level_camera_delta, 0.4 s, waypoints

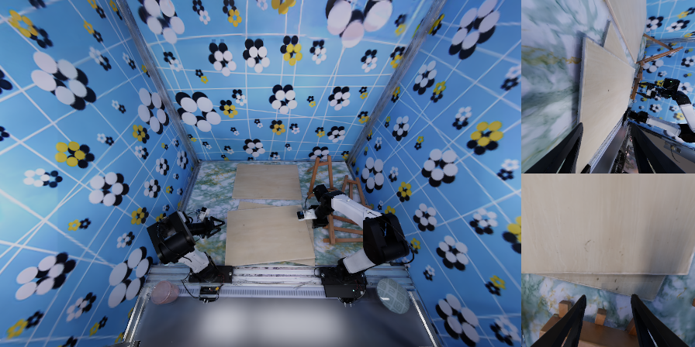R 258 844 353, -20 98 -3, -8 1 100, 60. L -233 822 323, 81 50 30, 47 -86 18, 61. Camera 905, -2 77 64, 100 3 0

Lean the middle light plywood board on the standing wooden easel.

R497524499500501500501 L500533497500500500499
